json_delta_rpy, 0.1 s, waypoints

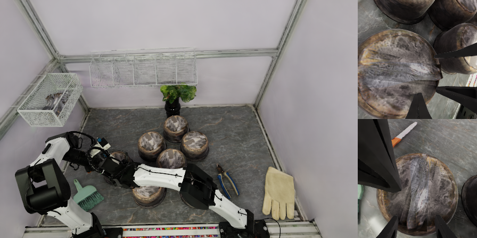R 258 238 103, 56 42 -71, 66 -75 8, 50. L 274 296 108, 3 -63 -77, -72 -55 42, 0. Camera -135 -46 893, 66 -1 -76, -5 -100 -2

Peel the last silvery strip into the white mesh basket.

{"right": {"position": {"x": -0.1, "y": 1.6, "z": -13.7}, "rotation": {"roll": 1.3, "pitch": 0.2, "yaw": -0.4}}, "left": {"position": {"x": 0.2, "y": 5.6, "z": -24.8}, "rotation": {"roll": -0.2, "pitch": -0.3, "yaw": -0.2}}}
